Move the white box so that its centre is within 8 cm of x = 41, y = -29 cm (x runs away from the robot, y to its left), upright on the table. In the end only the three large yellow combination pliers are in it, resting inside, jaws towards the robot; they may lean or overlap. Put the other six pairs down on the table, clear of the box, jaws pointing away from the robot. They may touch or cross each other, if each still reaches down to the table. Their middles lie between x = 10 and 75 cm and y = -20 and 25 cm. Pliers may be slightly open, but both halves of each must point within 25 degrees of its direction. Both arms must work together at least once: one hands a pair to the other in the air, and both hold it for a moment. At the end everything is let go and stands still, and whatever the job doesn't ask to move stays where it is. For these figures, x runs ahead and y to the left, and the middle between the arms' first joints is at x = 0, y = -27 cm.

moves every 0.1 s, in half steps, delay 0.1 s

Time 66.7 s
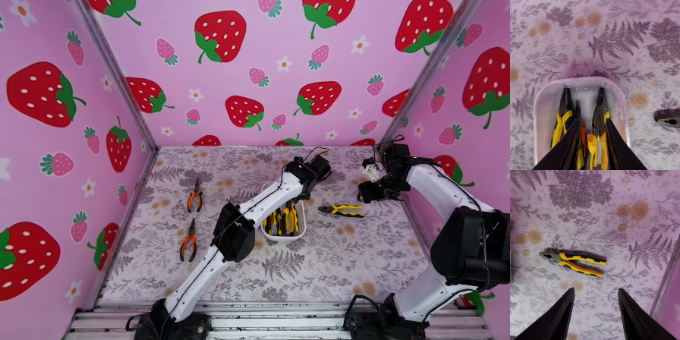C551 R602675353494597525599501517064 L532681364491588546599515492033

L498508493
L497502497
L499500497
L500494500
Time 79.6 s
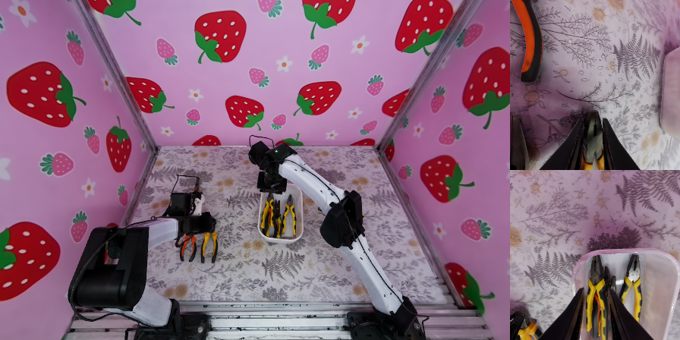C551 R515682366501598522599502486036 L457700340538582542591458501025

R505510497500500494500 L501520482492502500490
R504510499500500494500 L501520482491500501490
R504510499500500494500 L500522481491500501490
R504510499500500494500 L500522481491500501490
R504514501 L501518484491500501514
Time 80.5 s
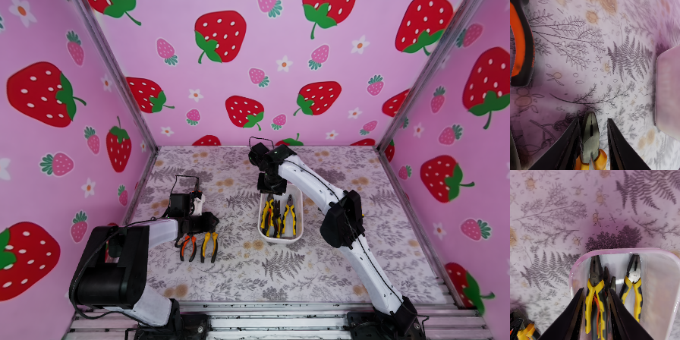C551 R515685365502598520599501486036 L458699341541580543589455499037

R501540511 L474428477489498509500
R498534514506500500500 L473406479487498523500
R497532516508500502500 L472402481484500537500
R498532514508500502500 L476422484474500557500
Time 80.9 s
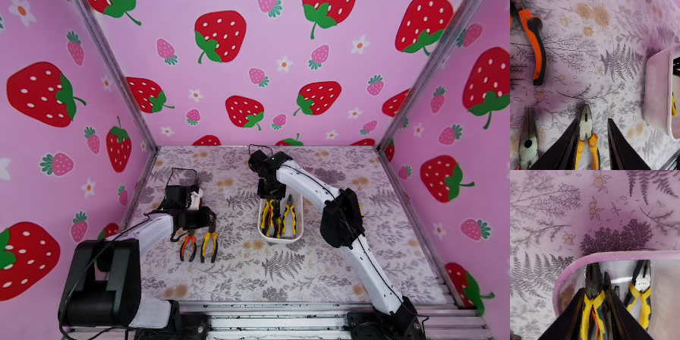C551 R516693365504598518599499486036 L456688341538582543591459499037

R498528514508500502500 L479440475465500571500
R493516517509500505500 L472460468464498570500
R493512517510500503500 L461478465465494567500
R493512517508500502500 L454502459468490549500
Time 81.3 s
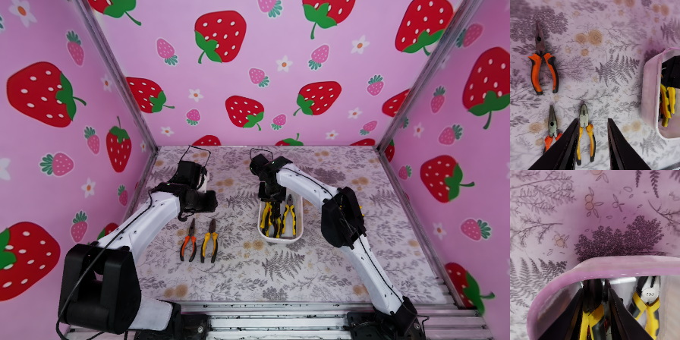C551 R516698365504598518599499486036 L459673345517591538598483496037

R491512514508500502500 L456510459475490534500
R493510515508502502500 L464508466483492522500
R492510512506502502500 L474504475487492515500
R494510513506502502500 L480500483490494512500
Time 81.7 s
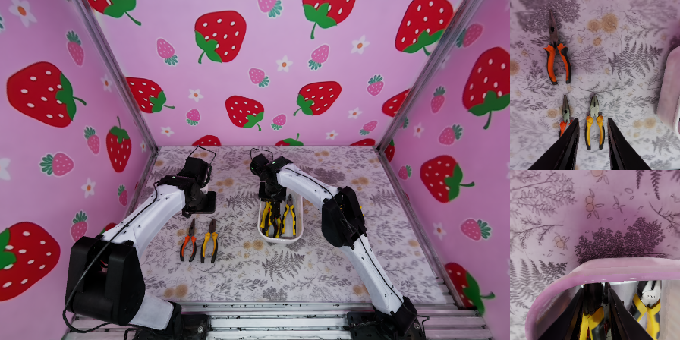C551 R517698365503598519599500486036 L456674342504595530600496498037

R492508512506502502500 L482500484491494510500
R492508512508502502500 L483498486493494510500
R492508512506502502500 L485498489493494508500
R492510512506502502500 L485498489493494508500
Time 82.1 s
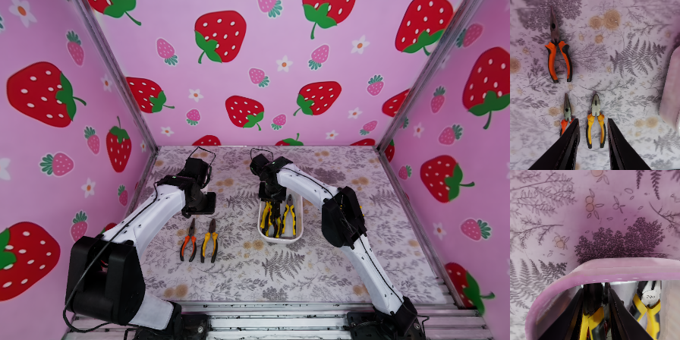C551 R517698365503598519599500486036 L455674342503596529600497499037

R492508512506502502500 L485498489493494508500
R492510512506502502500 L485498489493494508500
R492508512506502502500 L485498489493494508500
R492508512506502502500 L485498489493494508500
R492508512506502502500 L485498489493494508500
R492508512506502502500 L488498490496494507500
R492508512506502502500 L492498493496496505500
R494508513506502502500 L495500494
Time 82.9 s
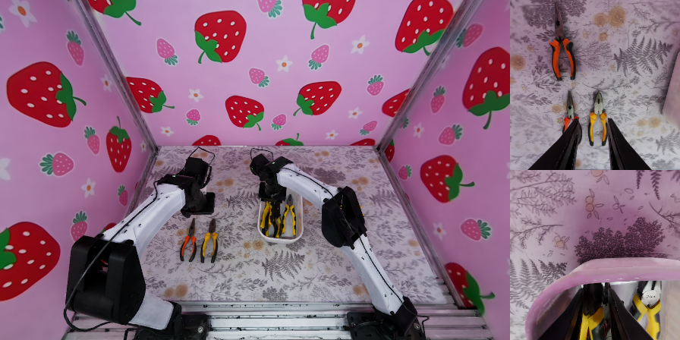C551 R517698365503598519599500486036 L454674341500596527600500501037

R494508513506502502500 L499498497
R493508510506500502500
R494510506
R495510503
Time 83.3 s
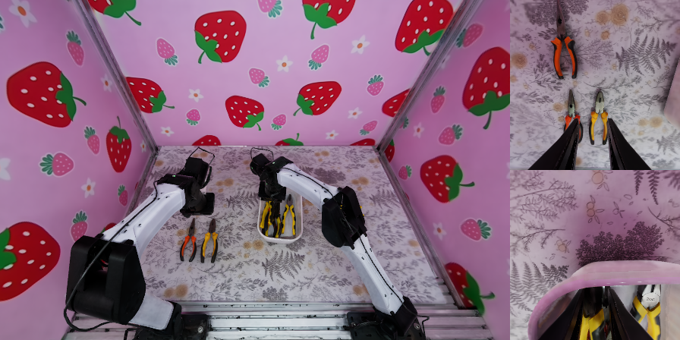C551 R516698367503598521599500486036 L453674340499596527600500501037

R496508501
R496508499
R494508498
R496508499500500500465
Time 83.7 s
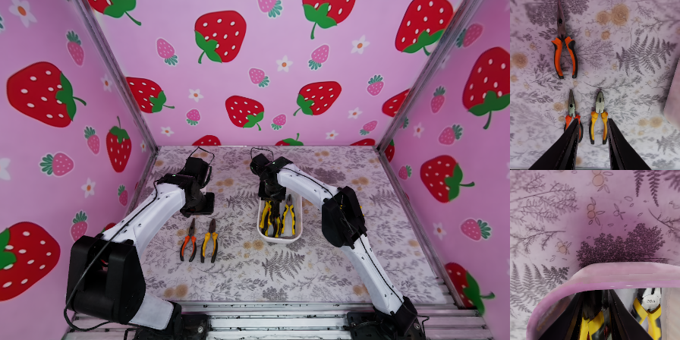C551 R516698367503598521599501485036 L453674340499596527600501501037

R496506499500500500465
R501506496499500497477
R501504496499500497477
R501490496499500497477
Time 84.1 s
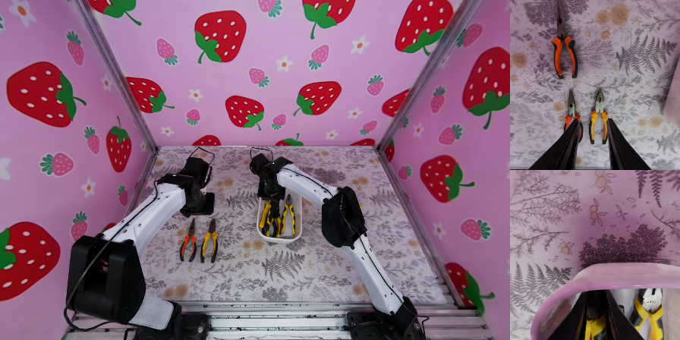C551 R516698367502597522599502486024 L453674340499596526600501501037

R501476496
R503446497501498498490
R505418497503496499490
R509394490504494499490
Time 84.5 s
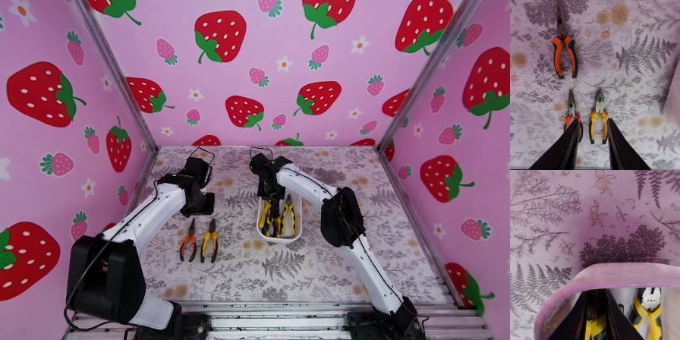C551 R515697368502598522599501486024 L453674340499596526600501501037

R514386481505492497490
R529384459506488495490
R538366445510486495490
R546354424516482496490
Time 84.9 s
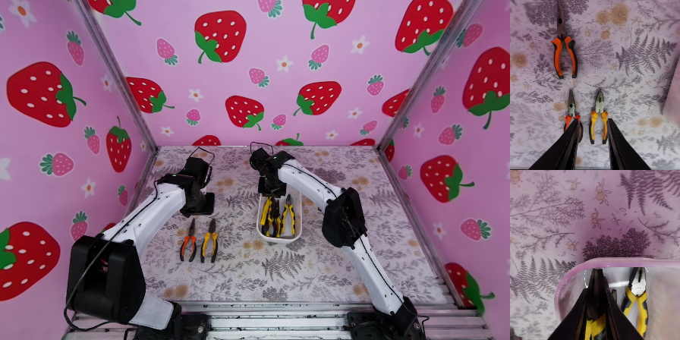C551 R517690366503597522599500488024 L453674340499596526600501501037

R548356419521480500490
R543384429519480500490
R533408447519484500490
R518438476515488500490
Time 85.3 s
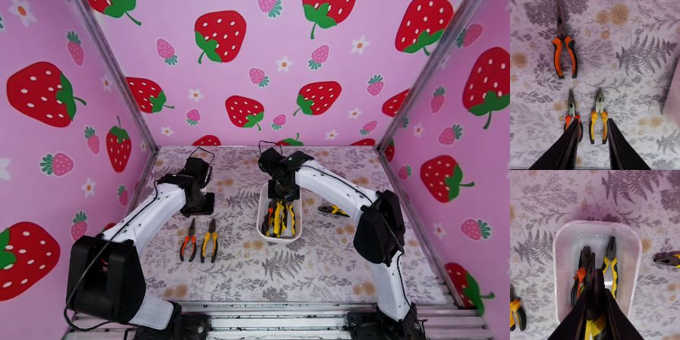C551 R524674353502596527600500495024 L453674340499596526600501501037

R512458489511492499490
R508464496508494500490
R508464496508496500490
R510464495506496500490
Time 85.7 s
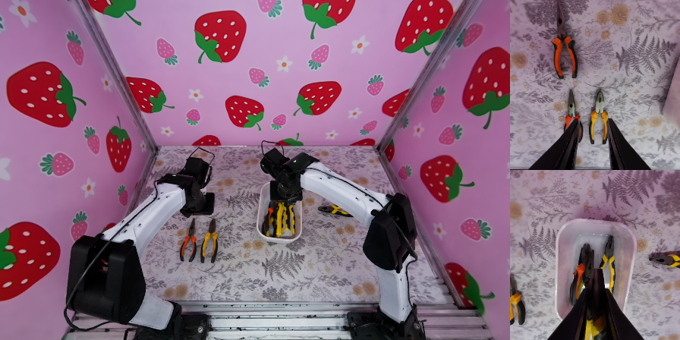C551 R524672351501596529600500498024 L453674340499596526600501501037

R510462495507496498490
R510462495507496498490
R510462495506496500490
R510462495506496500490
R510462495506496500490
R511462493506496500490
R511462493506496500490
R511462493506496500490
R511460493506496500490
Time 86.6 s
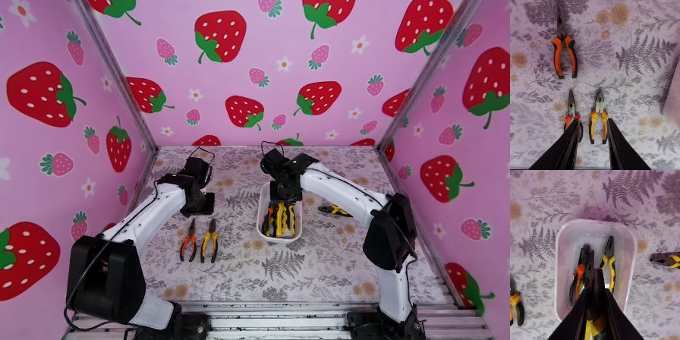C551 R524672351501596530600500498024 L453674340499596526600501501037

R510460495506496500490
R508462494506496500490
R508468494
R508470494
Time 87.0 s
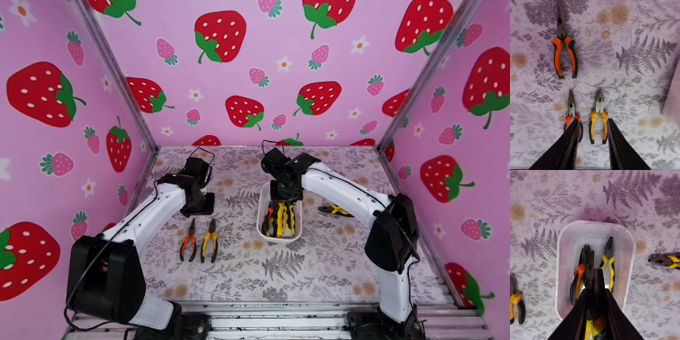C551 R525671351500595531600500499024 L453674340499596526600501501037

R508470494
R508472494
R508474494
R506484494
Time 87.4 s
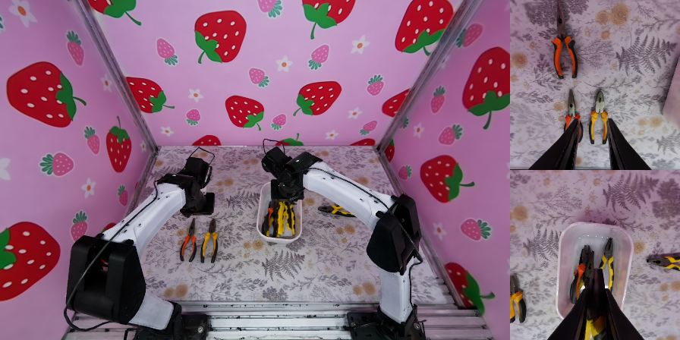C551 R525669351499595532600501500024 L453674340499596526600501501037

R504494493
R504498495
R504498495
R512500489496490499490
R521502486496482501490
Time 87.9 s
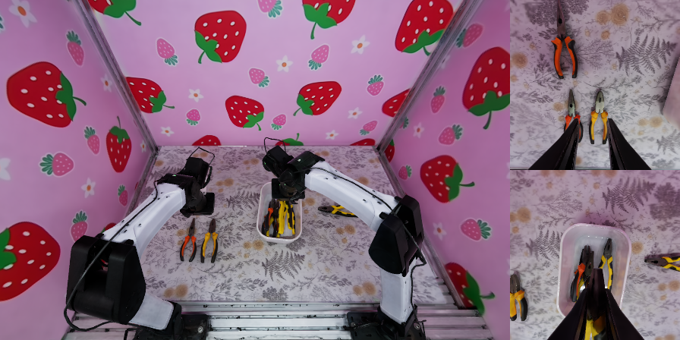C551 R525668351499594533600501500024 L453674340499596526600501501037

R541504475492460506490
R551502472490442512490
R557500472488428517490
R550498474490420520490
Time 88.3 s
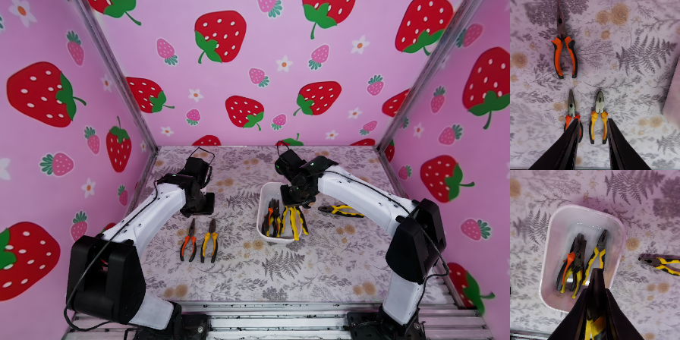C551 R534670346495596527598501517024 L453674340499596526600501501037

R541504469487412521490 L506500500
R537510461487408523490 L514500502
R537512455485406522490 L559500512496506499490
R541512450482406524490 L602502523492510498490
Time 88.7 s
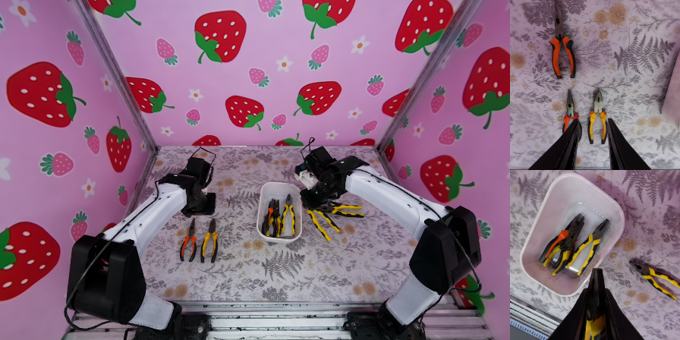C551 R545670343482597518588507547024 L454674340499596526600501501037

R544516445480406523490 L631502530489512496494
R547526437478406525490 L637504525487510496500
R548548431476406524490 L630504519487506496500
R548570427472406523490 L629506517485506495500
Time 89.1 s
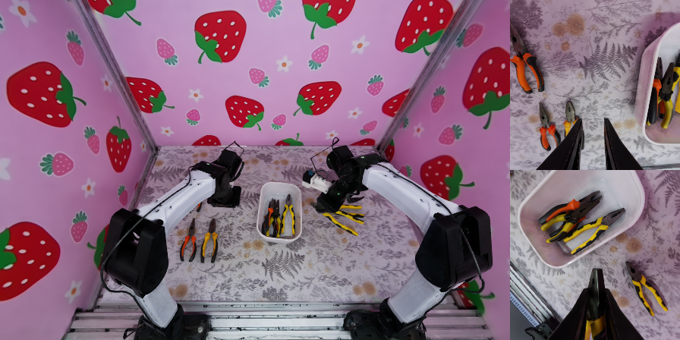C551 R557672339471596503558515580024 L478673347503597523599499490028

R548596425468406522490 L630508513482506497500
R549606423468408523490 L630508513480508496500
R538600432472424523490 L619518508480506496500
R527590439475438521490 L604526501480506498500
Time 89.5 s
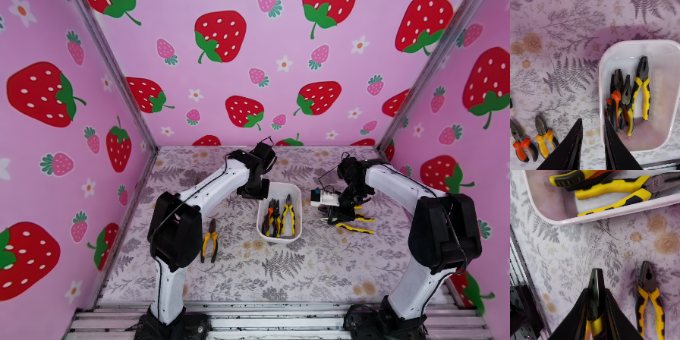C551 R568685333471594482519525595024 L501673354507598520599496483028

R508574452480460519490 L581542496481502500500
R498566466483478514490 L565554493484500504500
R494558471484490512490 L543552488486498504500
R492552472482496509490 L528546490489498503500
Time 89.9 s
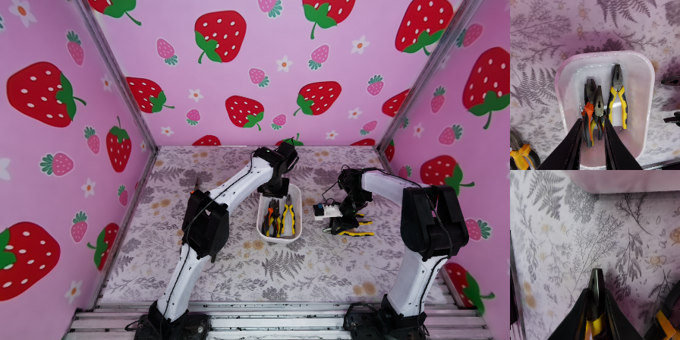C551 R571696330471592473497528596024 L517679357508598516598495481028

R492542470483500507490 L513526491491496501500
R491536468481500507490 L502514492494496500500
R492524466479502506490 L498508493494498500500
R494522467479502506490 L498508493494500500500
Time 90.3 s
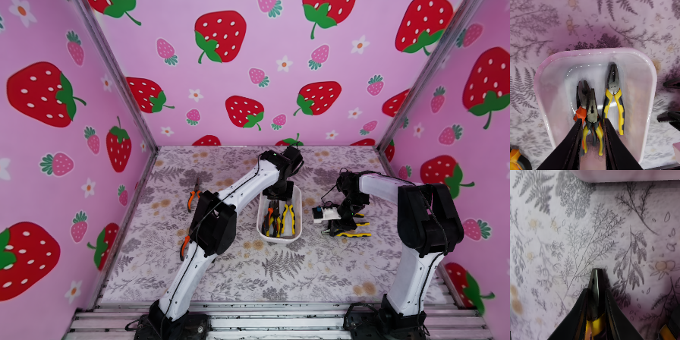C551 R571700331471592474495526596024 L520682357508599514598495482028

R494522465479502506490 L498508493494500500500
R494522467479502506490 L498508493494500500500
R494522467479504506490 L497512491494500500500
R494522465479504506490 L497512491494500500500
